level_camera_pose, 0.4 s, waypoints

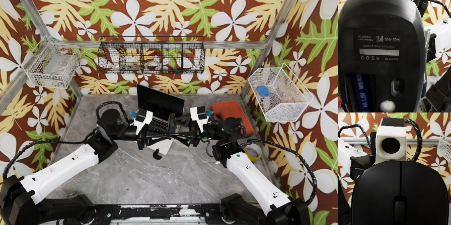R 16 501 332, -99 -13 3, 3 0 100, 56. L -12 525 320, 100 0 -5, -5 -6 -100, 22. Camera 885, 0 78 62, 100 0 0
R504625333401487503503500600056 L497631330600500495495494400022

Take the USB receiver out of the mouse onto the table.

R504625333401487503503500600015 L497630330600500496496494400021
